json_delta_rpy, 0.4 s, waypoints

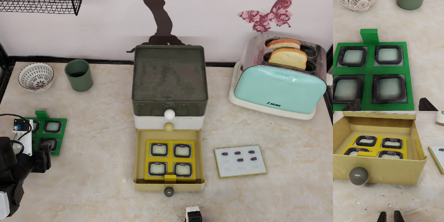R 204 -72 50, 94 10 -33, 12 -99 2, 11. L 386 352 77, 81 -2 -58, -3 -100 -1, 58. Camera 5 0 867, 54 -1 -84, 1 -100 2

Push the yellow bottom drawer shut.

{"right": {"rotation": {"roll": 0.1, "pitch": -0.1, "yaw": -0.1}, "grip": 0.10}, "left": {"position": {"x": 3.2, "y": 1.0, "z": -6.1}, "rotation": {"roll": -0.7, "pitch": -2.6, "yaw": 0.6}, "grip": 0.63}}
